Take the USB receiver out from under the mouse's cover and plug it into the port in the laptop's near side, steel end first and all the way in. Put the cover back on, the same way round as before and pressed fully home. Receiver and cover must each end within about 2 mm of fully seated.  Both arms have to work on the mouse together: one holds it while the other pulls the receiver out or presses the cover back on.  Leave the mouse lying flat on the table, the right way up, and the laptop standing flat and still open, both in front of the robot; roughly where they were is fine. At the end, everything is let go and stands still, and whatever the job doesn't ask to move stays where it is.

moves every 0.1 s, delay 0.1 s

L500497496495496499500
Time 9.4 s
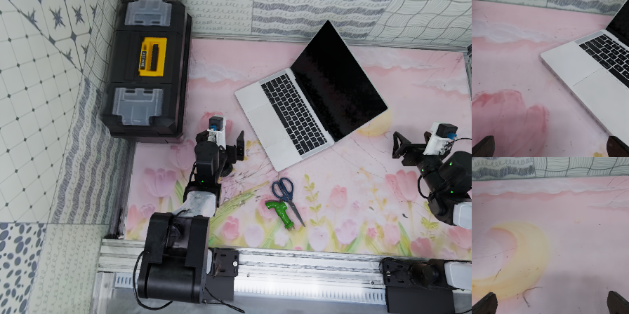C576 R633694318496544590600506501092 L496695321524547585597484481092

L499494492490492498500
L498487485480485496500
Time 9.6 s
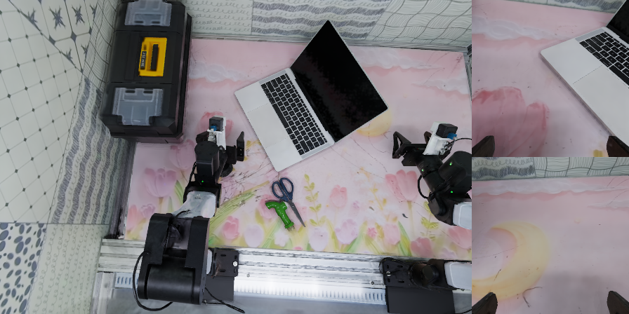C576 R633694318496544590600506501092 L496696320524549584597483483092

L496481481473478495500
L493485473465473494500
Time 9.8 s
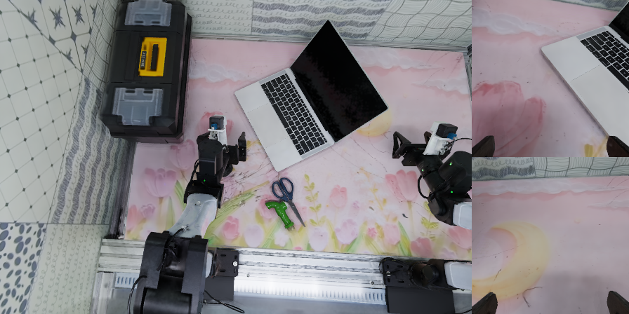C576 R633694318496544590600506501092 L497691319520554582597480489092

L489496463457470495500
L486510453451468495500
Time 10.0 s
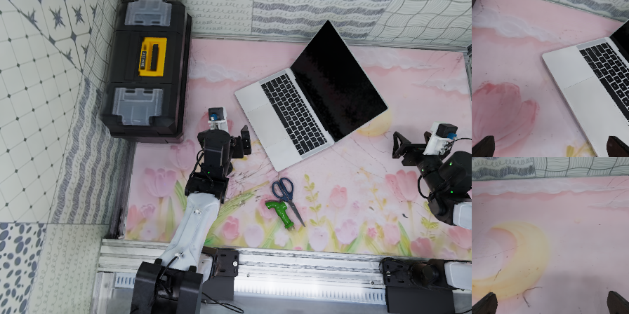C576 R633694318496544590600506501092 L498684319515562577597475502092

L485514448449467496500
L485516445449467496500
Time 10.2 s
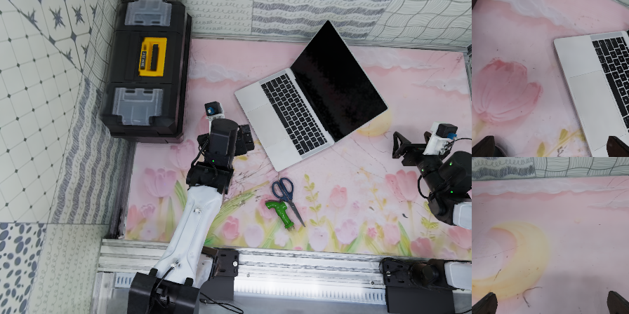C576 R633694318496544590600506501092 L498681316508576565594473520092

L486515444449467497500
L488512444452468497500
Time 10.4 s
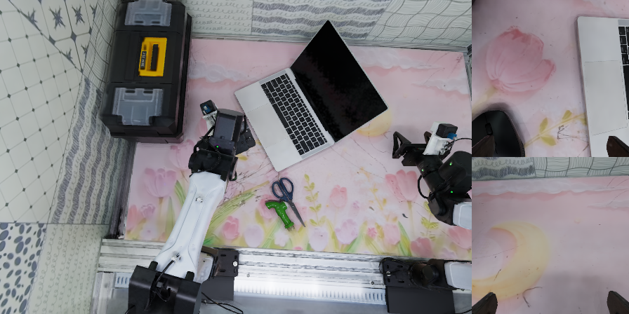C576 R633694318496544590600506501092 L497682311503588547589476539092

L490507446455470497500
L492504452463475497500
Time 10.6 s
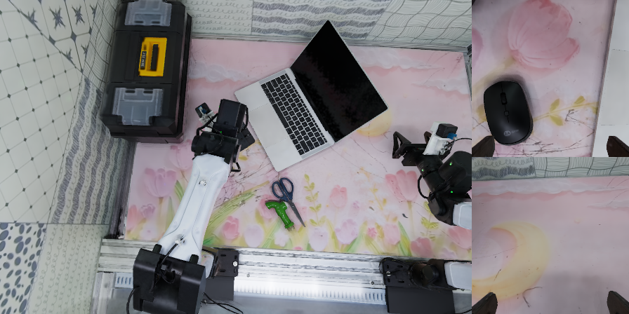C576 R633694318496544590600506501092 L496683306499596528582484556092

L494502459470480497500
L495500468480487498500
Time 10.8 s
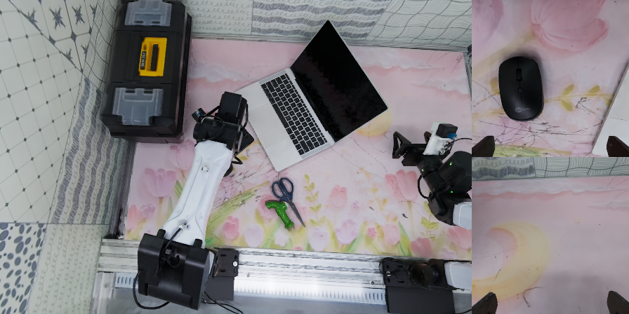C576 R633694318496544590600506501092 L495684302499599513575492566092

L497499476486492499500
L498499483491495500500
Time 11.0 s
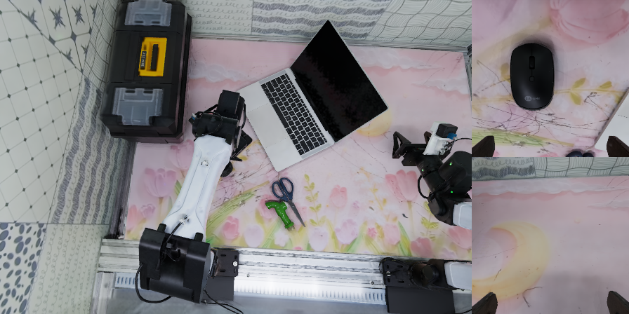C576 R633694318496544590600506501092 L495684299500600505571496571092

L498499488493497500500
L498499491495498501500
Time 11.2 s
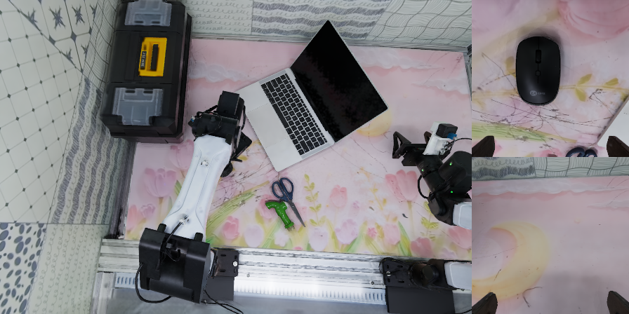C576 R633694318496544590600506501092 L495684298500600503569498572092

L498499492495498501500
L498499494496498501500
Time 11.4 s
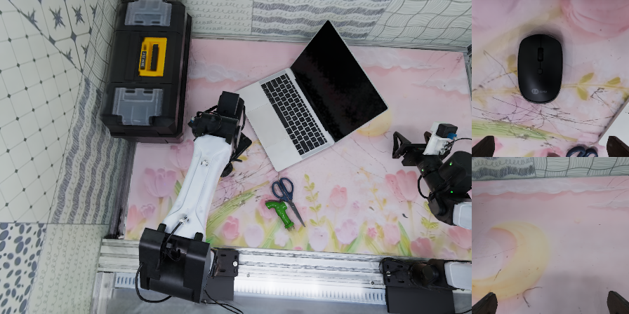C576 R633694318496544590600506501092 L495684297500600501569499572092

L498500495497499500500
L499500497
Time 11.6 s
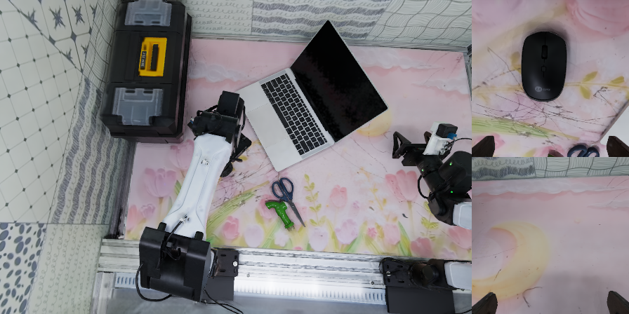C576 R633694318496544590600506501092 L495684296500600499568501573092

L499500498
hold
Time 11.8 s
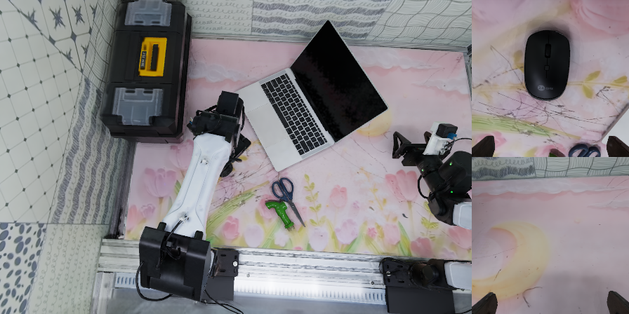C576 R633694318496544590600506501092 L494684295500600498568502573092

hold
hold
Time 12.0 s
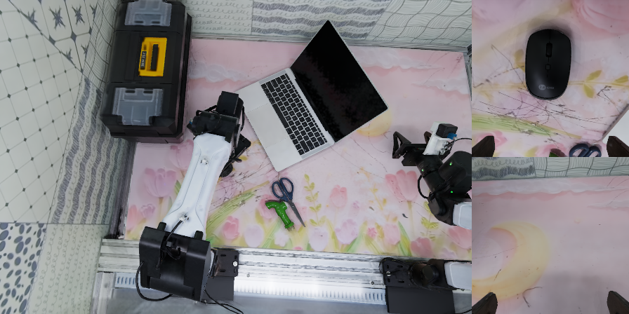C576 R633694318496544590600506501092 L494684295500600498568502573092

hold
L497511503504501504488
L493521505508503508488
L487539508513504514494
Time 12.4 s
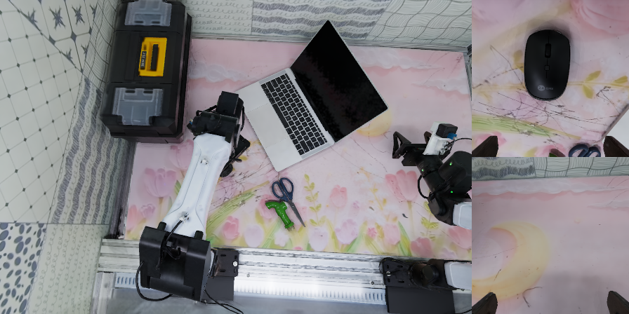C576 R633694318496544590600506501092 L494685295499600498568502573083

L483547512519506519500
L485541519519505516500
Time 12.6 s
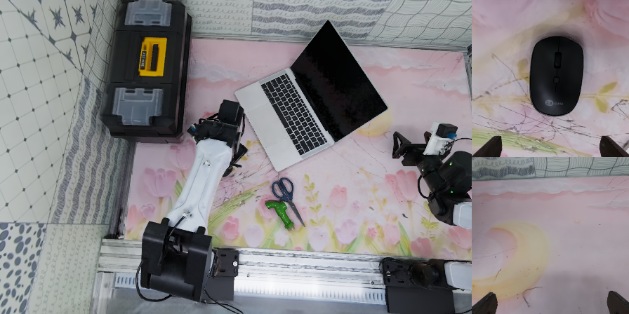C576 R633694318496544590600506501092 L492693294493600500569505572080

L488532525518504511500
L491523529515502506500
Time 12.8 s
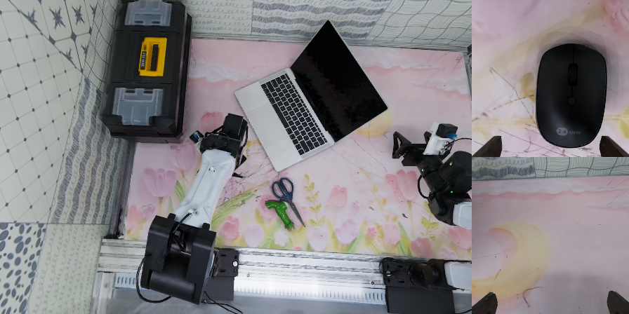C576 R633694318496544590600506501092 L490701293486599505570507571080

L492525523510502504500
L493518515506502504500
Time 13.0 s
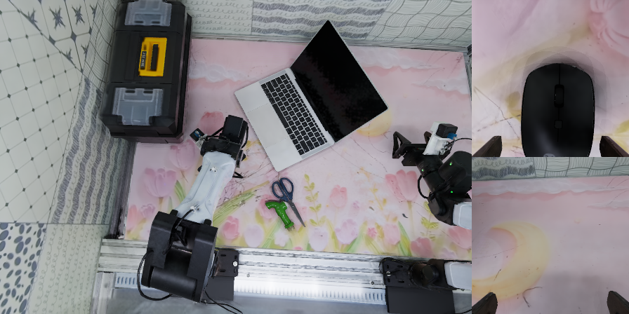C576 R633694318496544590600506501092 L490704297484598512571503571080

L494510510505502504500
L496503507505502503500
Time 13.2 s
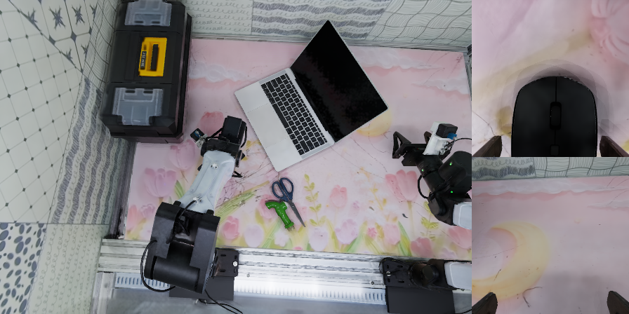C576 R633694318496544590600506501092 L489707298484598513571502571080

L496502504503502503500
L495502501502502503500
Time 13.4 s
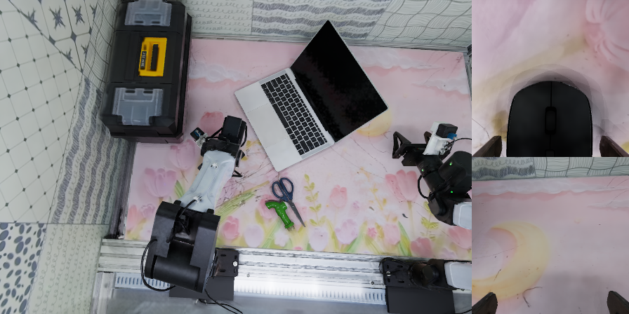C576 R633694318496544590600506501092 L489707299484598514571501571080

L495502501501502503500
L496501500501501503500
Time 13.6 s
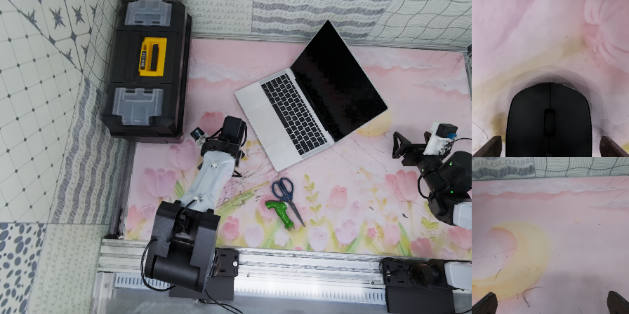C576 R633694318496544590600506501092 L489708299483597515571501570080

L497500501
hold
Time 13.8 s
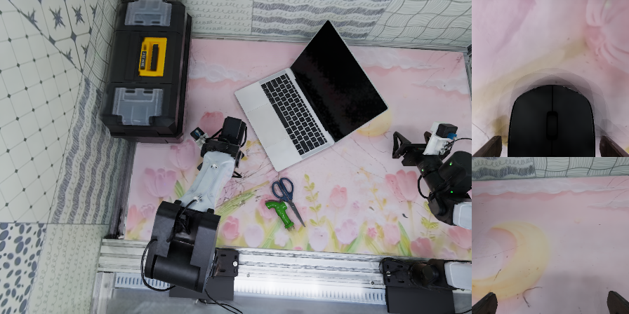C576 R633694318496544590600506501092 L488708299482597515572502570080

hold
hold
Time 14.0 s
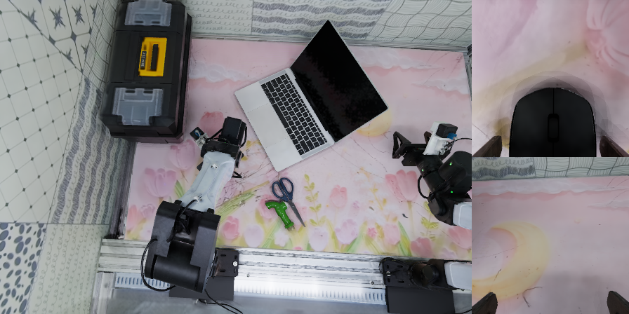C576 R633694318496544590600506501092 L488708300481597516572502570080

hold
hold
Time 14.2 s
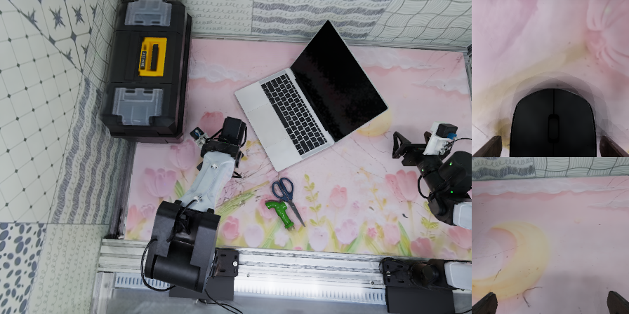C576 R633694318496544590600506501092 L488708300481597516572503570080

R500500500500500500460 L501500499500500500466
R500500500500500500460 L501500499500500500466
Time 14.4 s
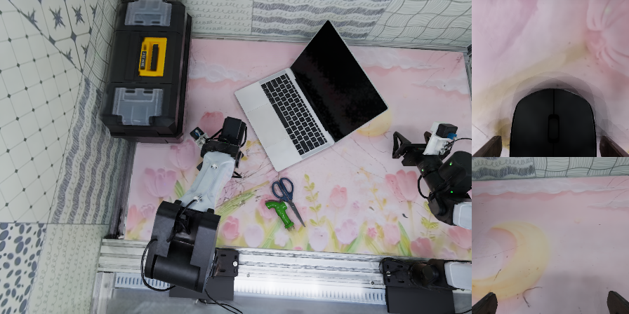C576 R633694318496544590600506501083 L488708300481597516572503570073

R500500500500500500460 L501500499500500500481
R500500500500500500474 L500500499500500500490
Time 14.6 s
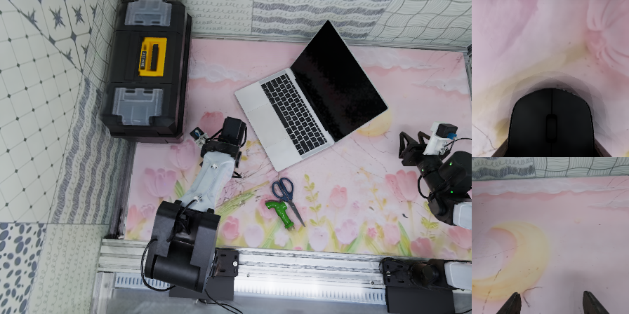C576 R633694318496544590600506501048 L488708300481597516572503570057

R500500500500500500483 L500500499500500500490
L500500499500500500490
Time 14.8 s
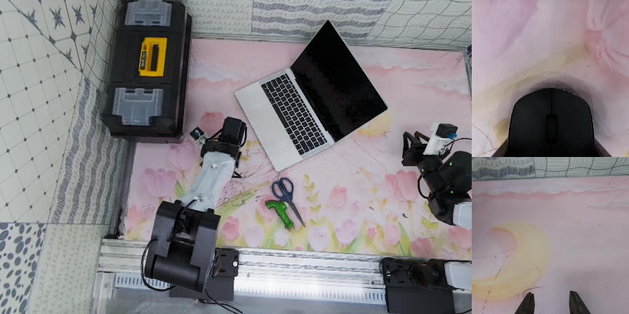C576 R633694318496544590600506501029 L488708300481597516572503570057

hold
hold
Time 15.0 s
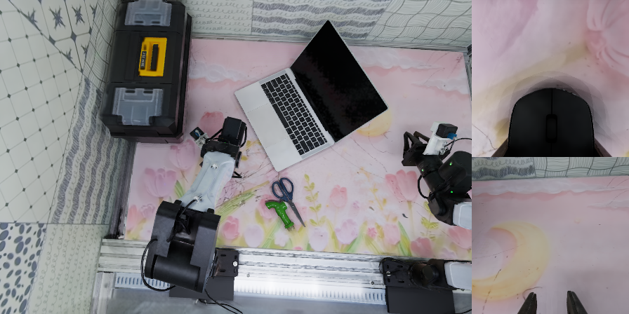C576 R633694318496544590600506501027 L488708300481597516572502570057

hold
R493493497504496496500 L500495500
R485486494508492493500 L500491500
R471472488516485486500 L502482499
R459456485525478480500 L503474499
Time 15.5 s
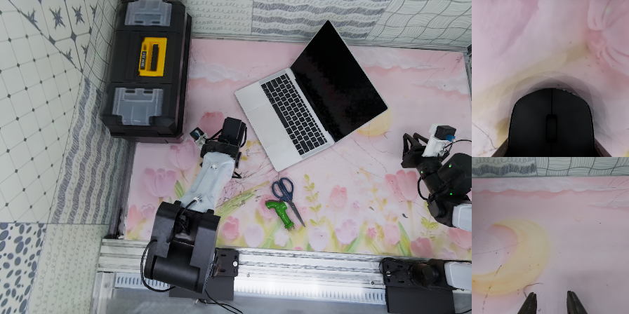C576 R632694317495543590600503504027 L487708299481597516572503570057

R450443484531473476500 L513459497504502493490
R448436484535472474500 L523448495508504487490
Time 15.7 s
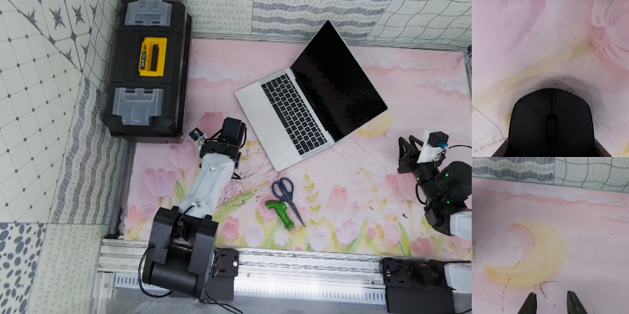C576 R625689314488535593599494515027 L487705298481597515572503569057

R446435482537471473500 L537443491513507475490
R445437480537470473500 L548443488515510466490
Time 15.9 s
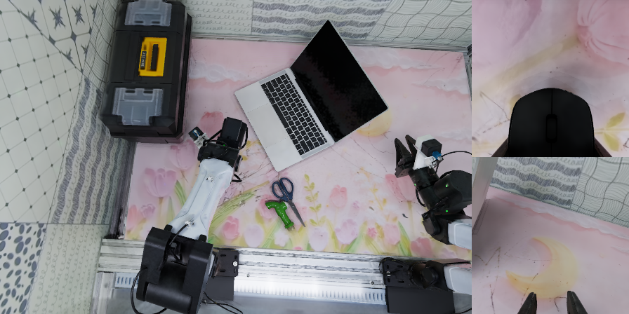C576 R617681311478523595594479527027 L490697297486597521573496568057

R443445476536470472500 L555448485516513460490
R441450474536470472500 L559453482515516458490
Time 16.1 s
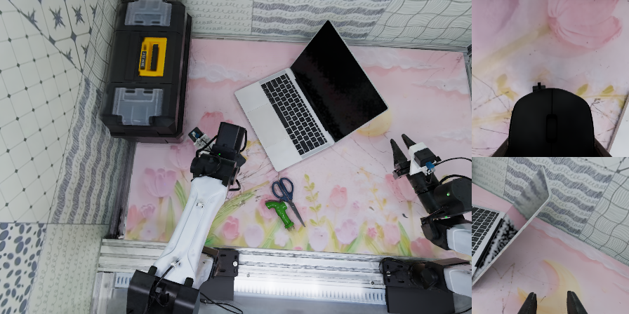C576 R609673309466511593586462536027 L495687295502595531573477564057

R442461472535470471500 L563455483516517457490
R446470472535470472500 L566451487519518455490
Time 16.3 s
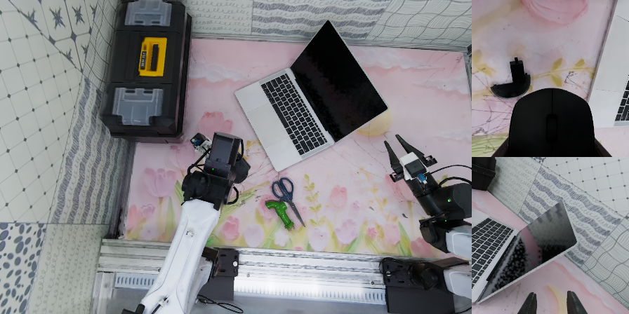C576 R600666306453502588574446541027 L502681291521590537571460557057

R447475472536470472500 L567450489521518453490
R445477473536470472500 L565448491522518452490
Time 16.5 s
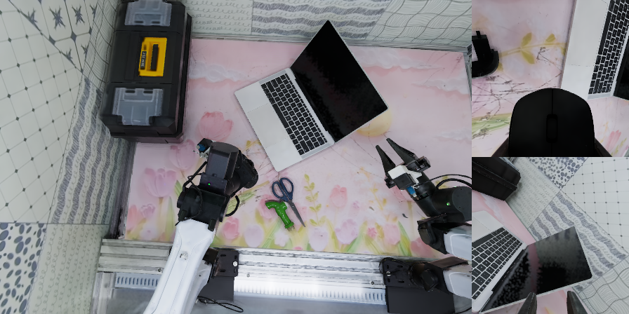C576 R592663302440497580559431541027 L509677287540581542566442548057

R443480472536469472500 L565446492523518451490
R444484472536469473500 L565441492525518451490
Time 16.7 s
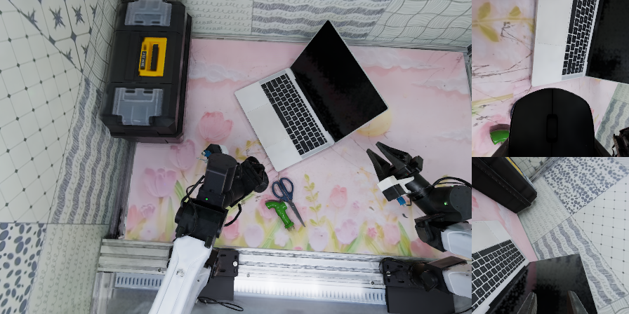C576 R584659299428493569543417537027 L517674284558568545555427540057

R447492472533471473500 L562437492526518452490
R449498473530472473500 L558431492528517452490
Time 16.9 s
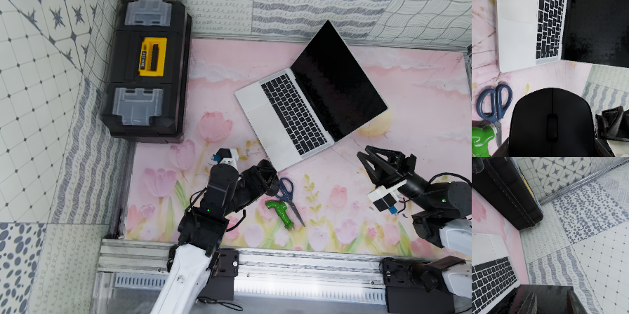C576 R575655295418491556527407525027 L525672282573552545542414531057

R460503478523478478500 L545431496526513459490
R470504482518482482500 L535432497524511465490
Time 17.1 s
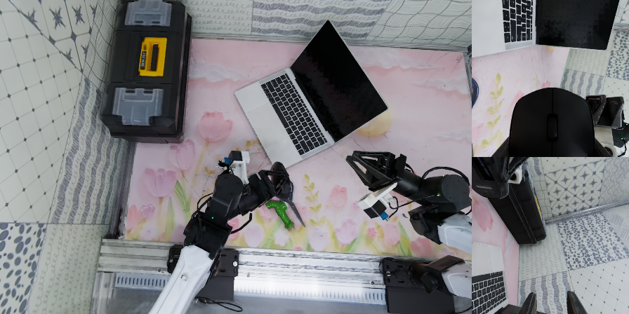C576 R567654291410495543513402514027 L533669280583535544527406522057

R484506487511489489500 L523438498520508473490
R491504491506493493500 L513447498517506481490
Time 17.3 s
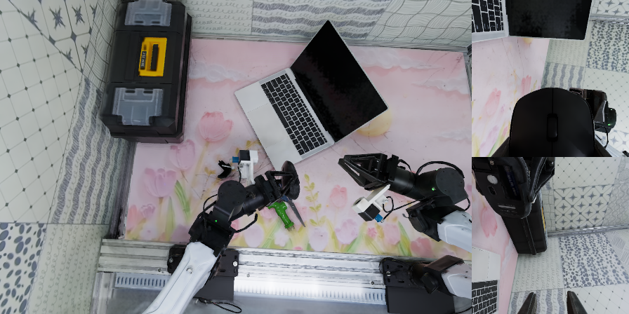C576 R563655289407499536504400506027 L537666280588522543516403517057

R496502494503496496500 L507454497514505486490
R496499496502497498500 L506463496512505490490
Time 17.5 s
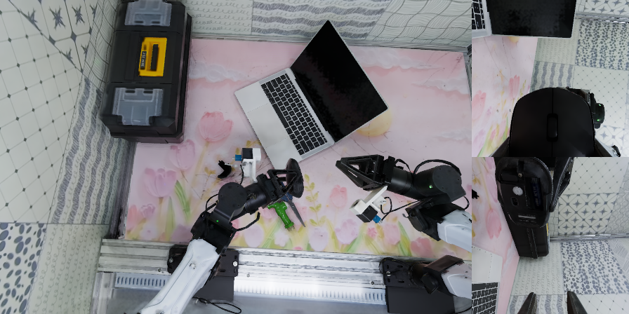C576 R562656289406501533500400504027 L538662281589515544510401513057

R497496497502498499500 L506470495510505492490
R497494497 L505473495509505493490
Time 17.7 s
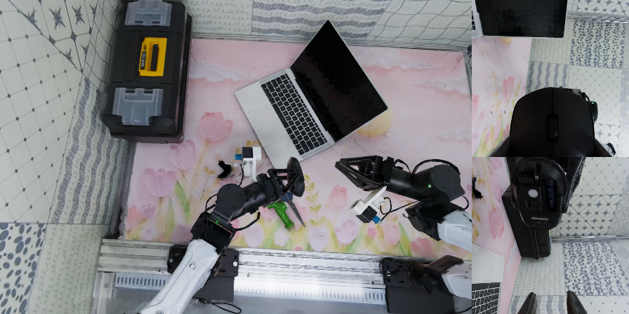C576 R562657288406503533499400504027 L539660281589512544508401511057

R497494497 L505476496508504494490
R498496498 L503480497507503495490
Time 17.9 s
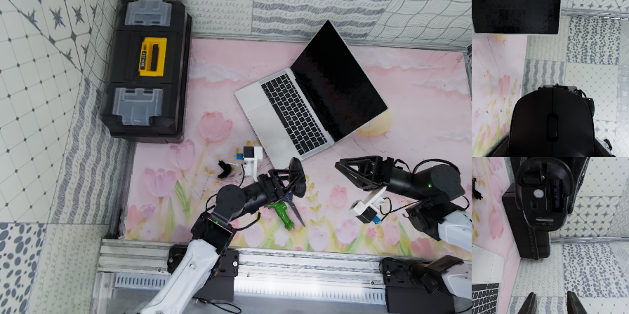C576 R562656288405502532498400503027 L539658280590509542506401508057

L502485499505502496490
L501489500503501498490
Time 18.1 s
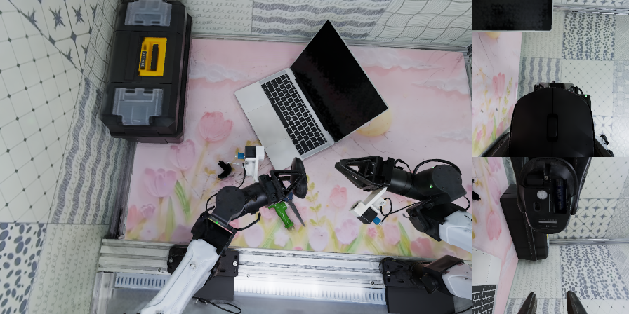C576 R561655287405502531499400502027 L540656280591506541504400505057

L500493502
L500497502
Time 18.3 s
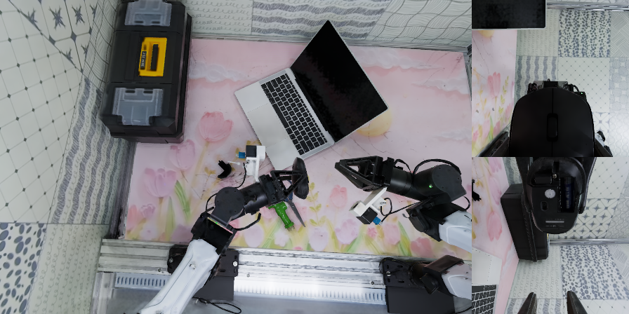C576 R561655287405502531498400502027 L540654279592503540502400503057

L499500502
L499503502
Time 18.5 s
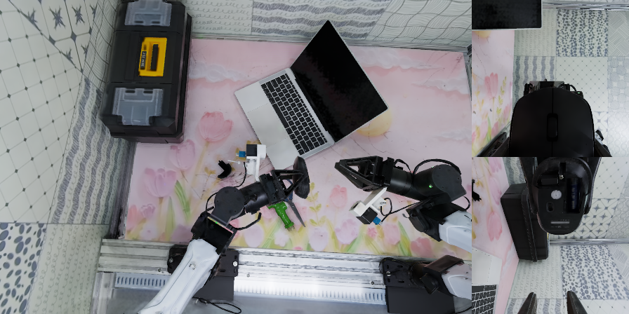C576 R561655287405502531498400502027 L540653279592502540502400502057

L499503502
L500503501
L500503501
L500503501
L500502501
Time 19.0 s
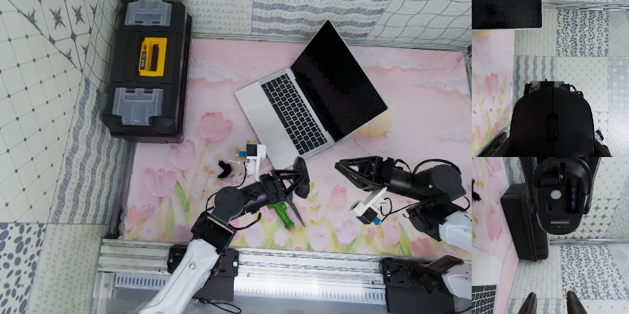C576 R561655287405502531498400502027 L540653279592503540502400503057

hold
hold
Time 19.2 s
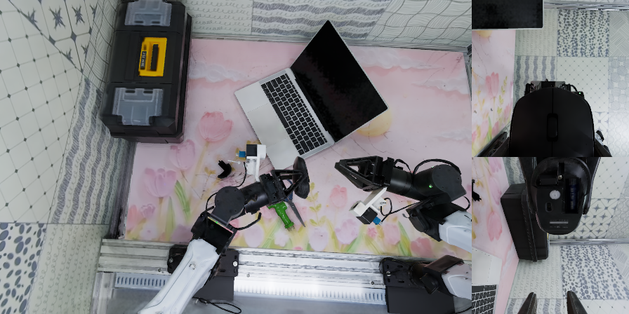C576 R561655287405502531498400502027 L540653279592503540502400503057

hold
R493500493500502501500
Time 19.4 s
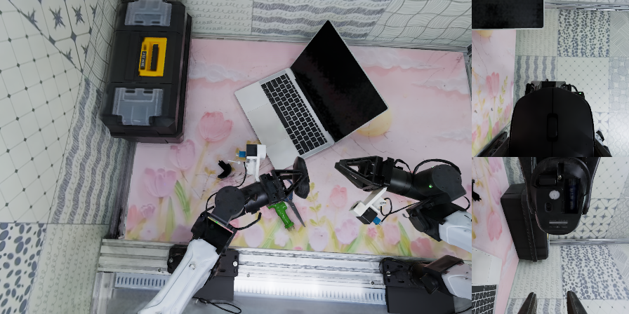C576 R561655287405502531498400502027 L540653279592504540502400504057

R486500485500505501500
R474500471500511502500
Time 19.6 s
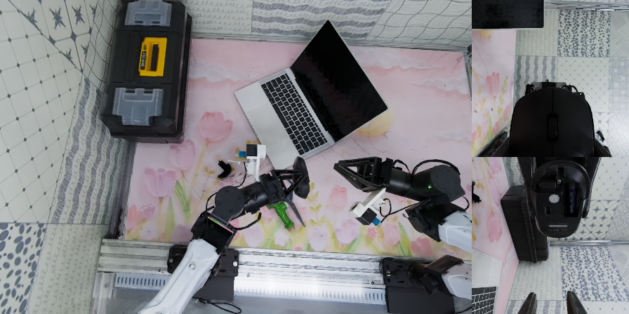C576 R560655286405502530498400502027 L540653279592504540502400504057

R469502463499517502500
R474502470498519502500
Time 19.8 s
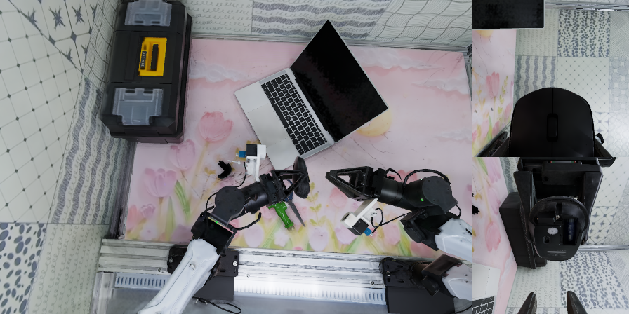C576 R553655278405501530499400501027 L540653279592504540502400504057

R483503486498522502500
R494503504498520501500
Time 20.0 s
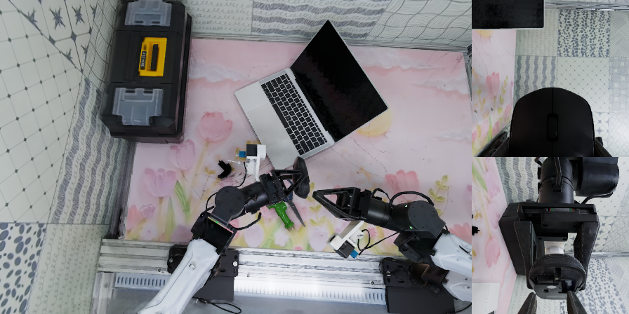C576 R546654269405501533500400501027 L540653279592504540502400504057

R498504511498516501500
R498505512498511501500
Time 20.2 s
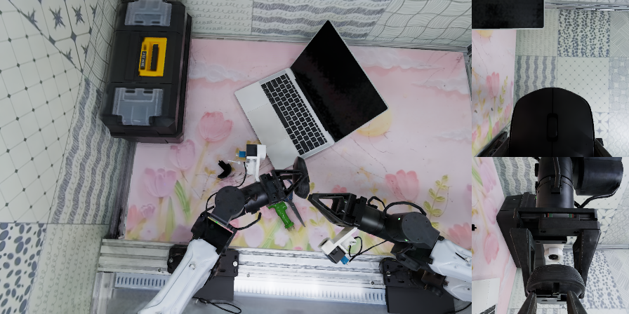C576 R544654268408501540500400501027 L540653279592504540502400504057

R495504509499508501500
R493499506500505502500
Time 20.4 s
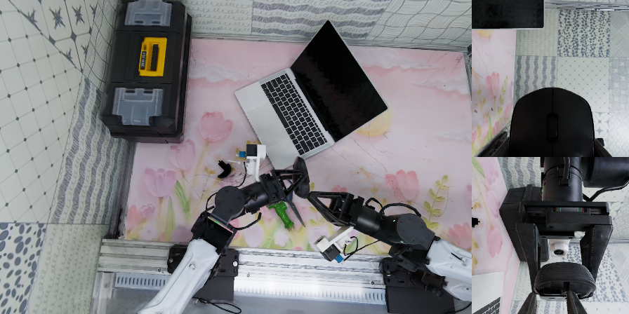C576 R543657270410503544498400502027 L540653279592504540502400504057

R494494505501504503500
R497493505501503504500
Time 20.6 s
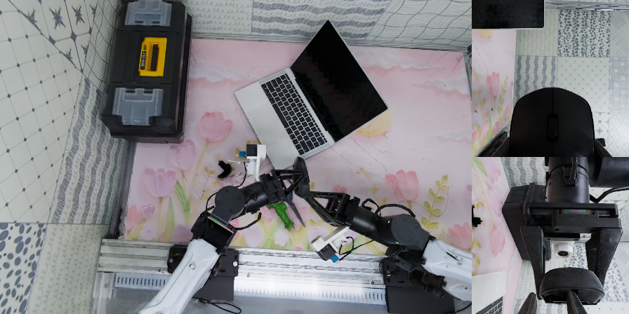C576 R542657270411504545497400503027 L540653279592504540502400504057

R499494504500503503500
R500495503500502503500
